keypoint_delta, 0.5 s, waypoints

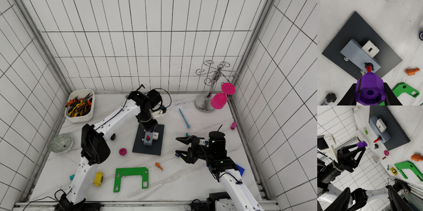R 87 715 365, -82 34 46, 1 81 -59, 61. L -54 755 486, 11 99 6, 61 -3 -79, 37. Camera 893, -1 76 65, 100 1 0

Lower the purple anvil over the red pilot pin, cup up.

R499500500501497504502505500 L500527499450503511494501453
